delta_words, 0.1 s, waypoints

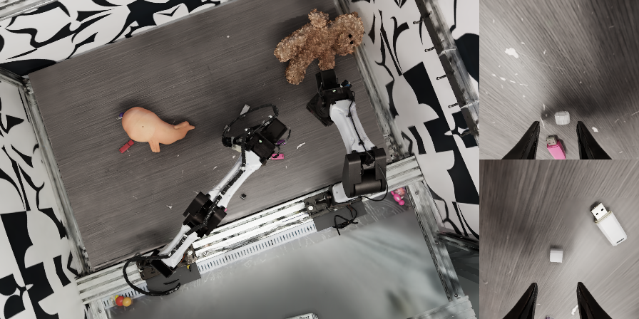R 264 1342 227, -1 100 1, 73 1 -68, 41. L 60 1364 99, 2 100 2, 24 -2 97, 41. Camera 1389, 0 100 5, 100 0 0

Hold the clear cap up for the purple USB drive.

R left 24 up 21 near 24 tipnear 1 ccw 26 tipright 1 open 1 L right 3 down 15 away 4 tipaway 1 cw 1 tipright 1 open 1
